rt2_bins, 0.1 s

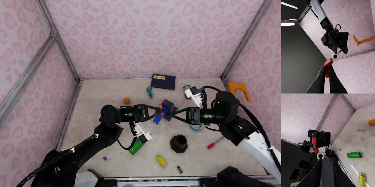R 207 -55 343, 15 98 -16, 53 -21 -82, 26. L 208 10 373, -4 -97 25, 53 -23 -81, 11. Camera -108 85 871, 63 -1 -78, -1 -100 0

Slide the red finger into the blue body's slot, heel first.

0 128 128 128 128 128 128 187 126 126 124 128 128 128 255
